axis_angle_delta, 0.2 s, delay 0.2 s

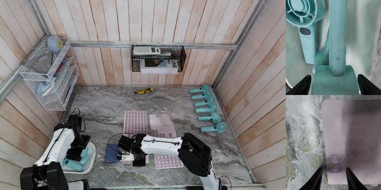R 168 40 16, 2 -1 -100, 100 1 2, 46. L 194 347 83, -4 5 -100, 98 -19 -5, 79. Camera -93 48 896, 64 -3 -76, -2 -100 3

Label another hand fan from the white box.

right position: -0.1 -0.1 -0.3; rotation: -0.58 0.81 -0.01 0.5; gripper: 4.3
left gripper: 7.5
